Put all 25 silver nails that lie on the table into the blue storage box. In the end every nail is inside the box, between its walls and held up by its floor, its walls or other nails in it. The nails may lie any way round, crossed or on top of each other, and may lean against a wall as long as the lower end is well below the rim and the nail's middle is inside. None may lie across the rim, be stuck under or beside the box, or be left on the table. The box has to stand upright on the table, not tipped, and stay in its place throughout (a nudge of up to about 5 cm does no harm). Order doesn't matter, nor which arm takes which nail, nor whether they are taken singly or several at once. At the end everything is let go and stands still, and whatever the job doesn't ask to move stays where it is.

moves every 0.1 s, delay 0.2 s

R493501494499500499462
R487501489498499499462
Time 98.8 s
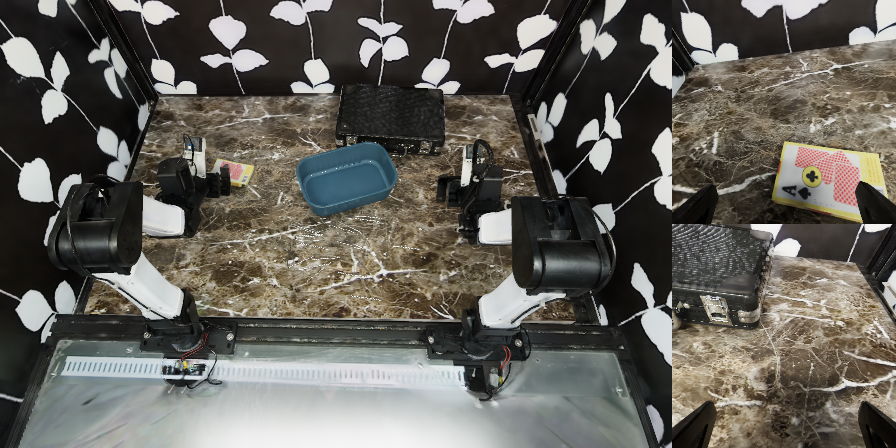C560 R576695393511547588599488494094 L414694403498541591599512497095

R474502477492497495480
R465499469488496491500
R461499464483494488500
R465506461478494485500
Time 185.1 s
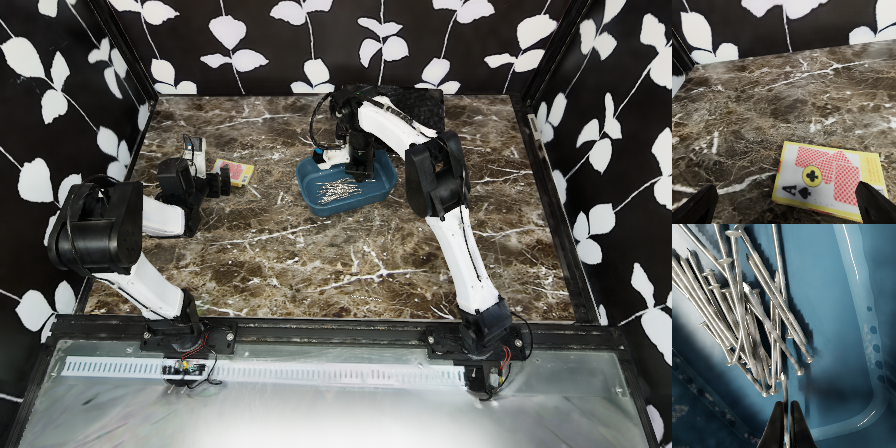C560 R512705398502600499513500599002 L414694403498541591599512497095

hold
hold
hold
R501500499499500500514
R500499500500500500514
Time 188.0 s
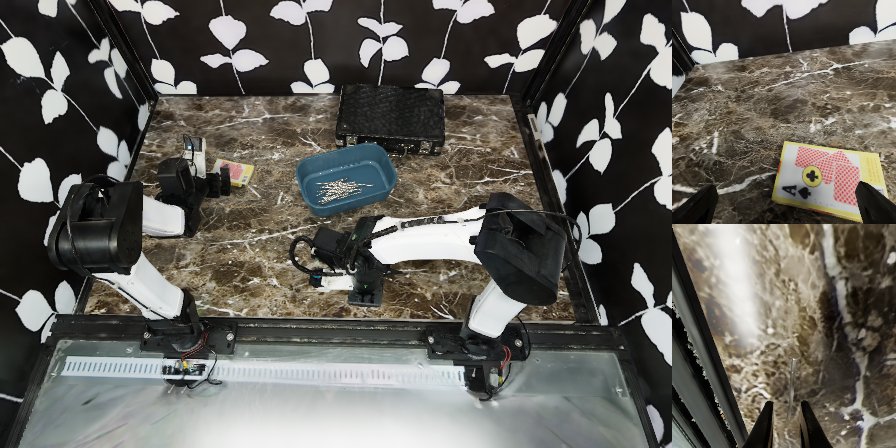C560 R513708320505600498511501599015 L414694403498541591599512497095

R500507501
R502505500
R502504500
R503504500
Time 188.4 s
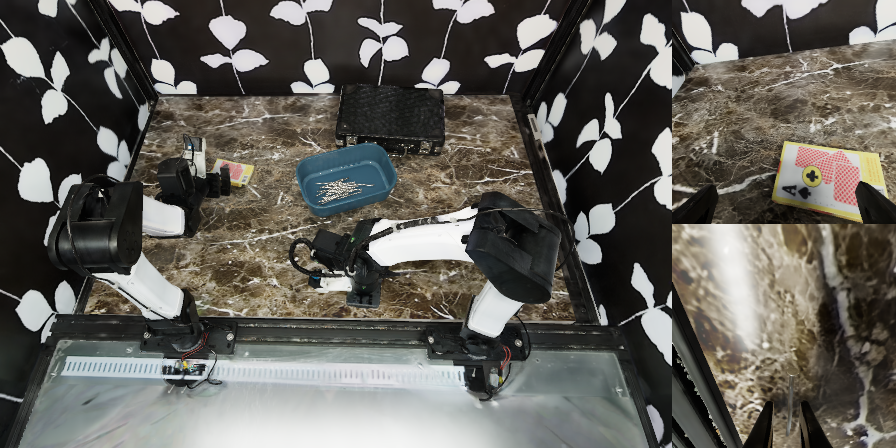C560 R512710320504600498512501599015 L414694403498541591599512497095

R503503500
R503503500
R502502500
hold
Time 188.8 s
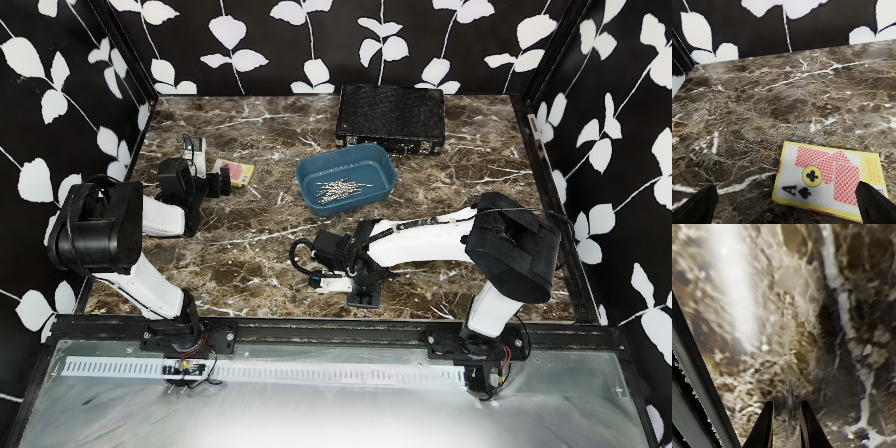C560 R513711320503600499512501599015 L414694403498541591599512497095

hold
hold
hold
hold
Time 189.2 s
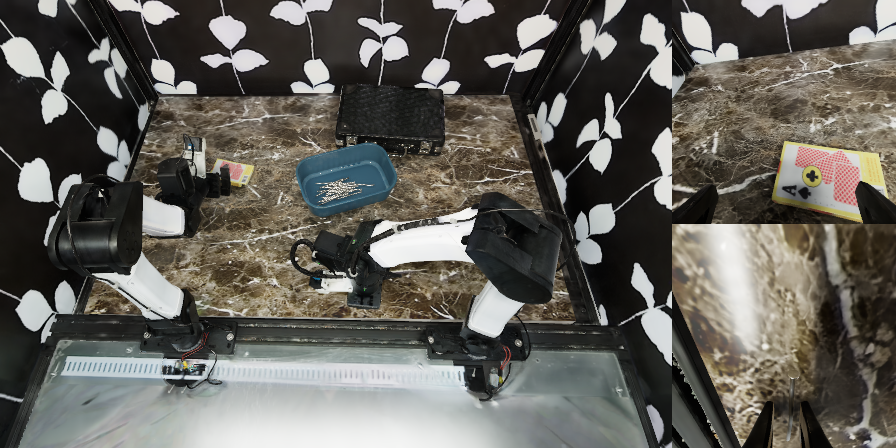C560 R513711320503600499512501599015 L414694403498541591599512497095

hold
hold
R501500500500499500485
R501500500500499500485
R501500498
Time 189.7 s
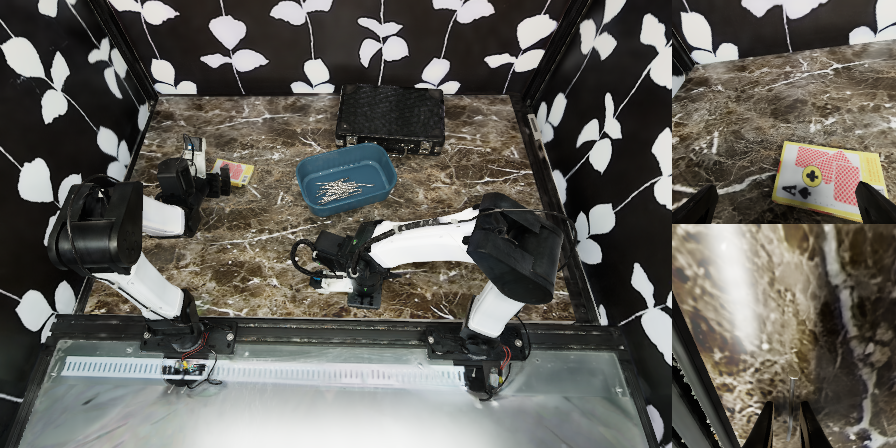C560 R513711320503600500512500599009 L414694403498541591599512497095

R501501498
R501500498
R501500498
R501493498
R501486498
R500470509499498500499
R498455521500496500499
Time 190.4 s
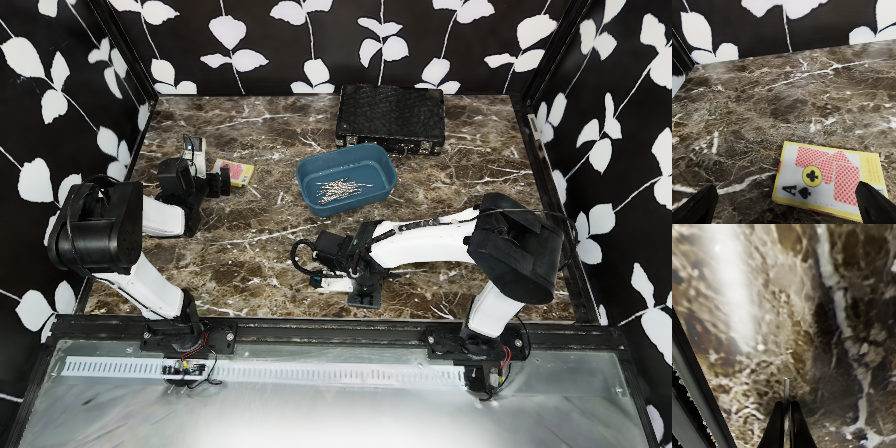C560 R513711320503600500512500599002 L414694403498541591599512497095

R491447549501494503499
R490447570501491503499
R495457582500487501499
R498469583499483498499
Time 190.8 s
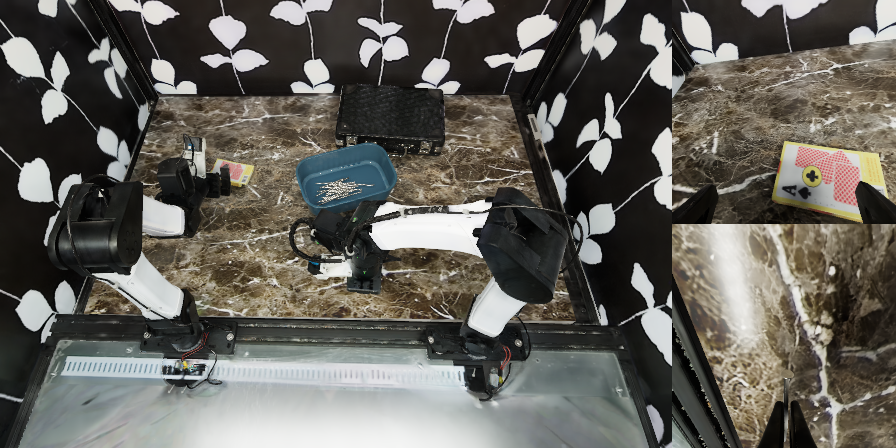C560 R512701329502600500510500599002 L414694403498541591599512497095

R499475582500480498499
R498473581502479500499
R496471583508479504499
R496470584514480507499
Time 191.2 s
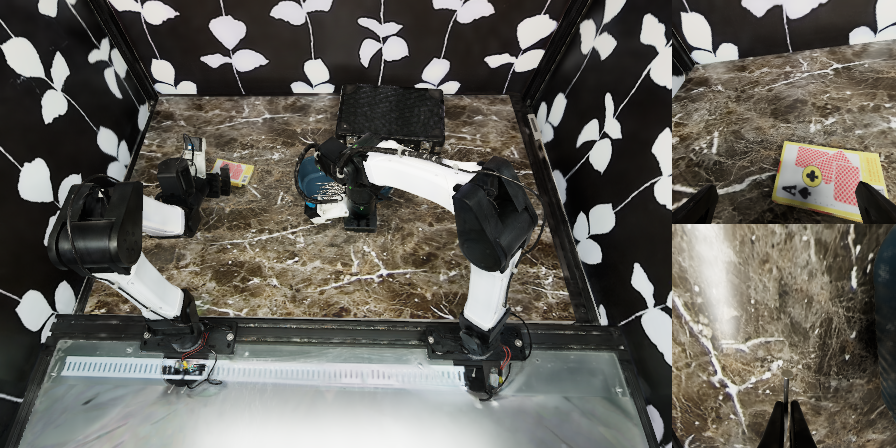C560 R510692358500600501501499600002 L414694403498541591599512497095

R497477581517481508499
R495483580520483508499
R493507568513485503499
R491526558505487499499
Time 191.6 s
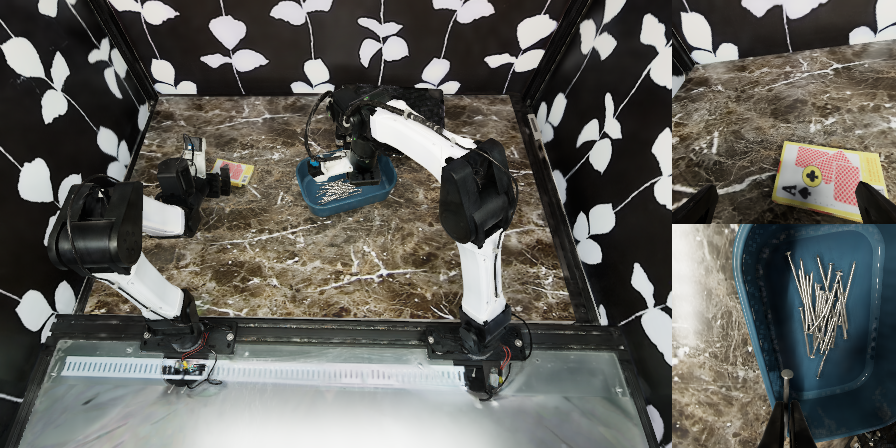C560 R510685384493599513486486598002 L414694403498541591599512497095

R492539539496490495499
R494543521490492493499
R500532506489495493499
R502521501491497495499
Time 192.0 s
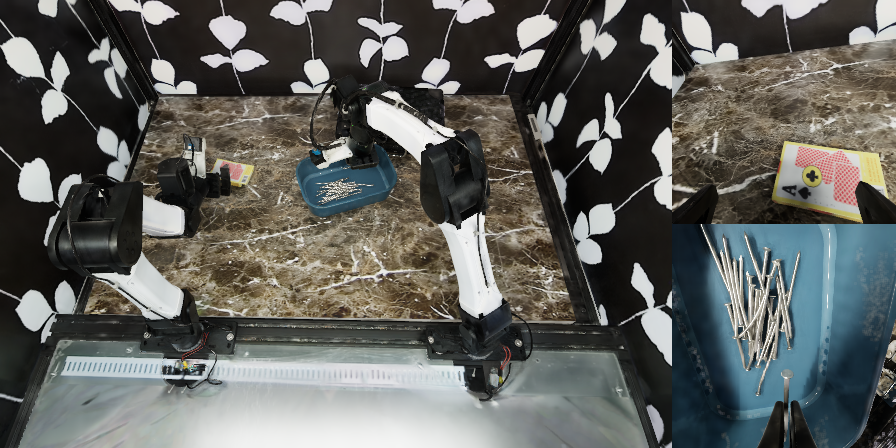C560 R509696401493599515475484596002 L414694403498541591599512497095

R503509499494498497499
R502503501497499499499
R501500502
R501498503
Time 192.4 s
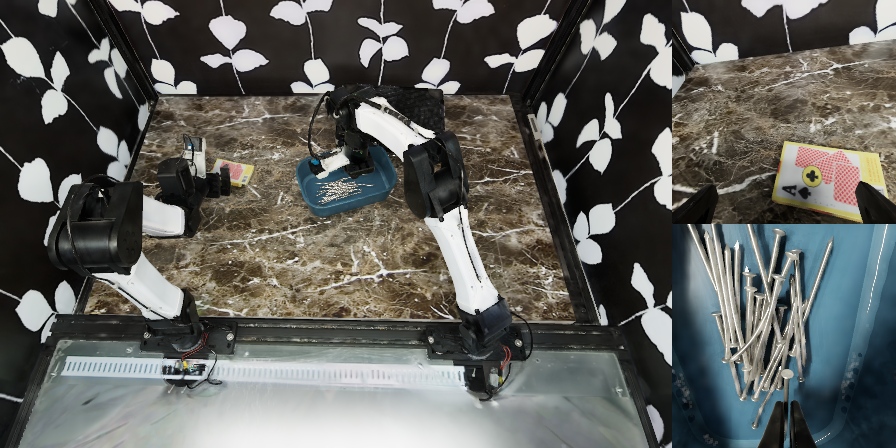C560 R509705401499600505471494596002 L414694403498541591599512497095

R500498504
R500498504
R500498504
R500498504
R501498503
R501498501
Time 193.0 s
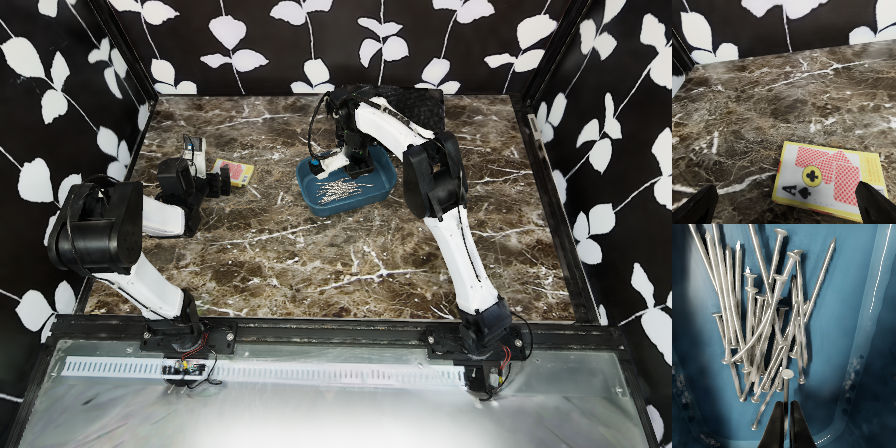C560 R509705402499600505471495595002 L414694403498541591599512497095

hold
hold
hold
hold
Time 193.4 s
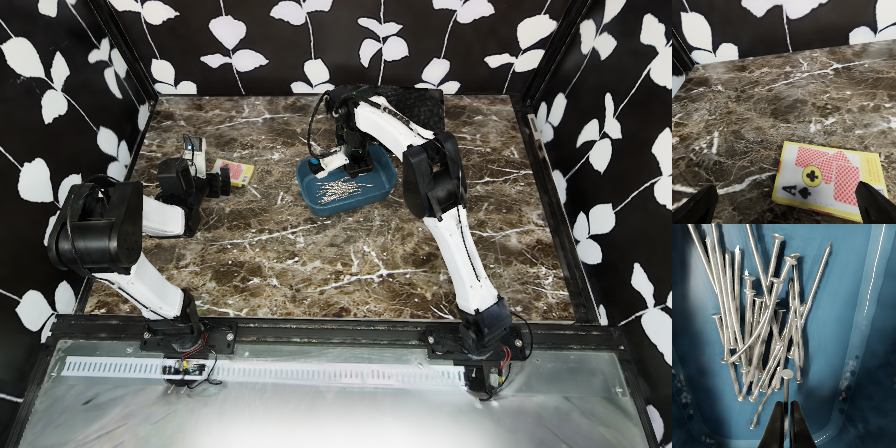C560 R509705402498600505470495595002 L414694403498541591599512497095

hold
R500499501500500500539
R500498501500500500539
R500492500502501501525
R500486500503502502500
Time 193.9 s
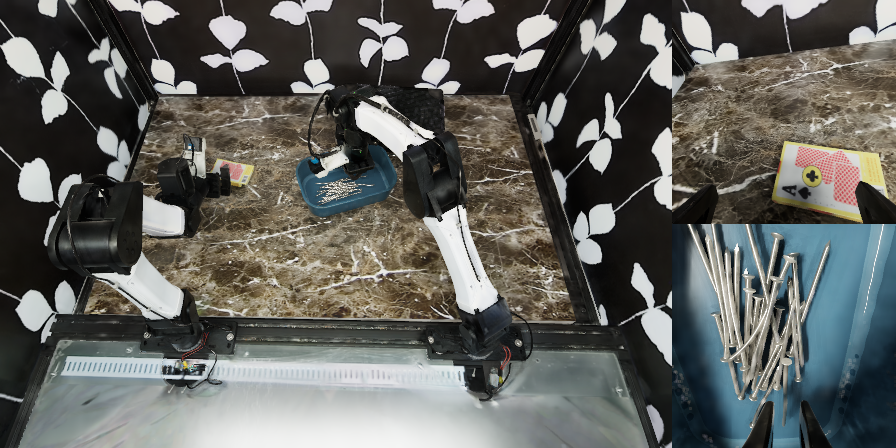C560 R509704402498600505470495595027 L414694403498541591599512497095

R505468498507511506500
R509449496512519510500
R524437493513532512500
R534430495513540513500
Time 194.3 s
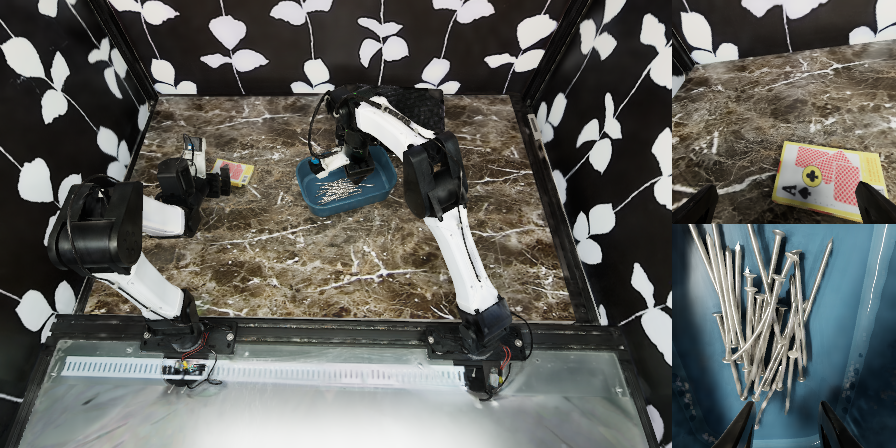C560 R510704400498600504474495596039 L414694403498541591599512497095

R550447491506551509500
R563469485497559506500
R572488477490564504500
R576494469488566502500
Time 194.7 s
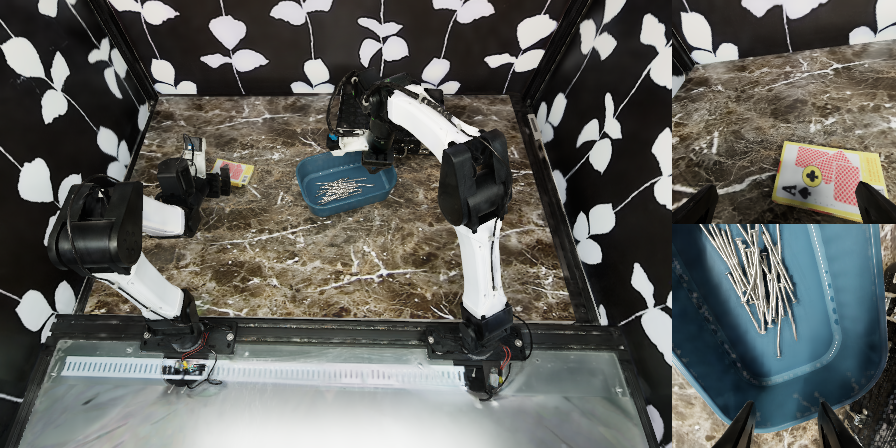C560 R522687397494599515513486598039 L414694403498541591599512497095

R576491466490564502500
R575486466493560501500
R564485471497547501500
R554488474499535500500
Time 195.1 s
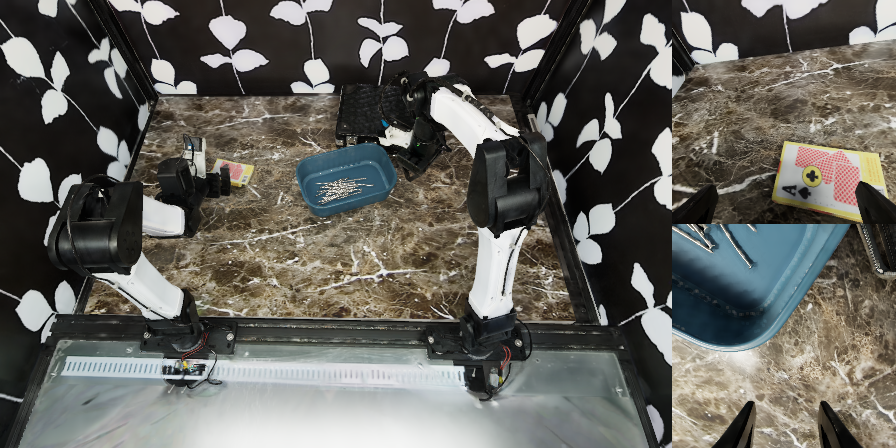C560 R548687388500600503570498572039 L414694403498541591599512497095

R535491480500520500500
R520492485501510500500
R508492491502504500500
R503493493502502500500
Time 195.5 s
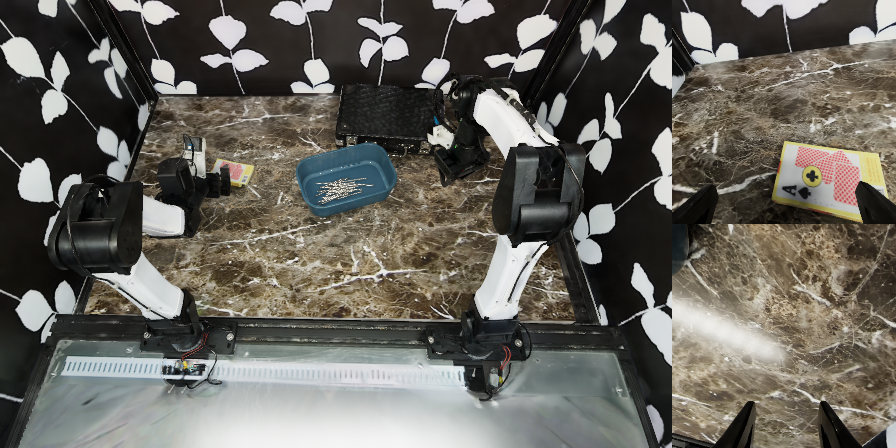C560 R565685381501600499591500542039 L414694403498541591599512497095

R500492494
R500492494
R500492495
R500492495
R500493496
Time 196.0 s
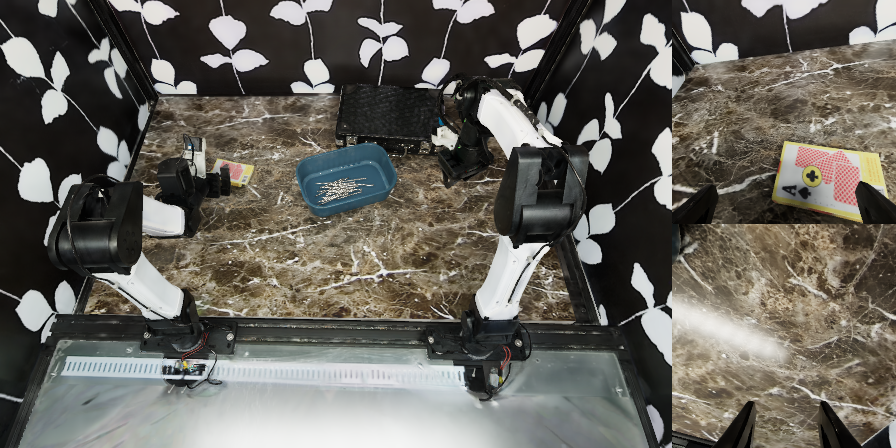C560 R567685381500600498591501541039 L414694403498541591599512497095

R500496498
hold
hold
R501502500
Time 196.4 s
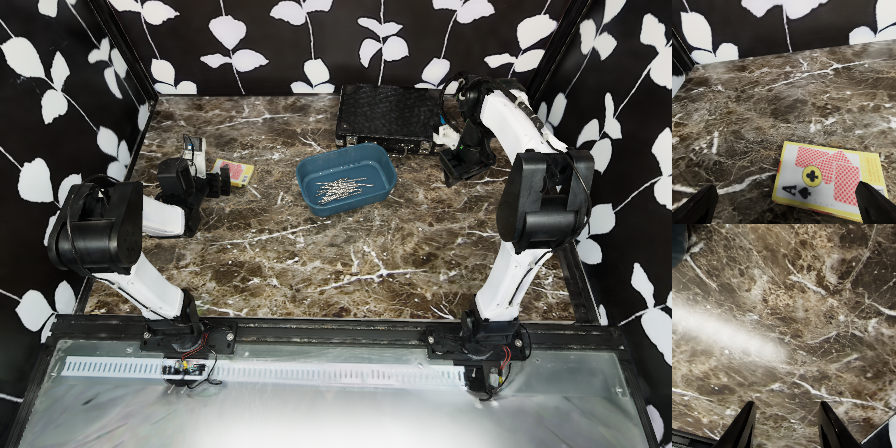C560 R567683379500600500591500540039 L414694403498541591599512497095

hold
hold
hold
hold
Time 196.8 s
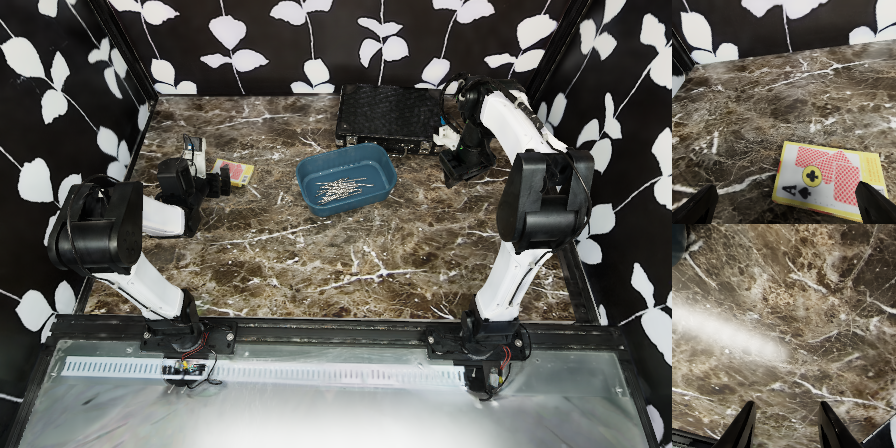C560 R567683379500600500592500540039 L414694403498541591599512497095

hold
hold
hold
hold
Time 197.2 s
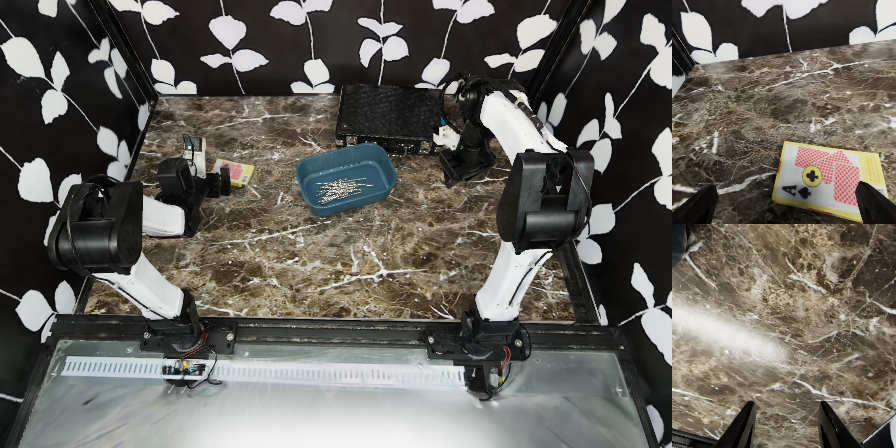C560 R567683379500600500592500540039 L414694403498541591599512497095

hold
hold
hold
hold
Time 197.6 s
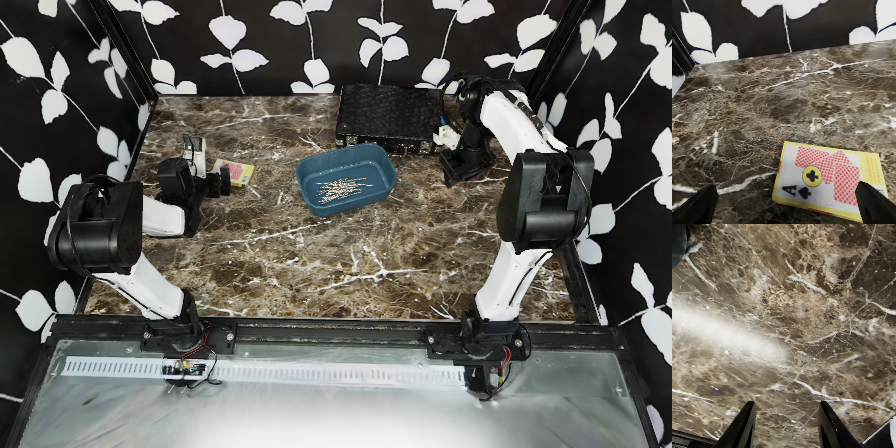C560 R567683379500600500592500540039 L414694403498541591599512497095

hold
hold
hold
hold
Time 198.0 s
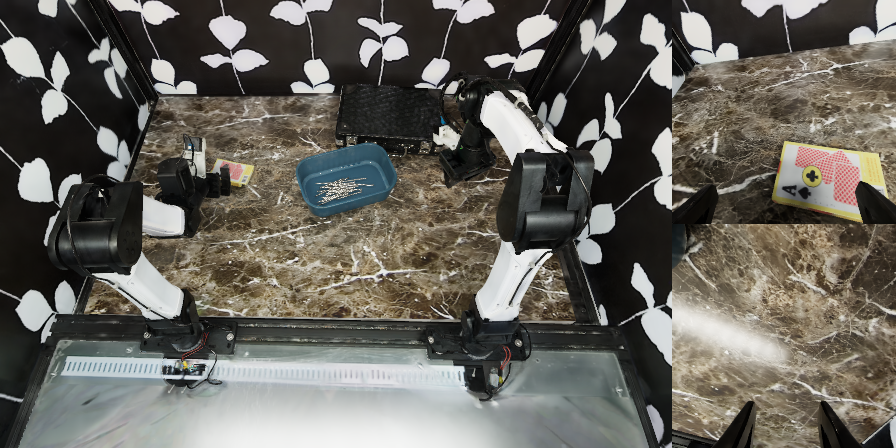C560 R567683379500600500592500540039 L414694403498541591599512497095

done
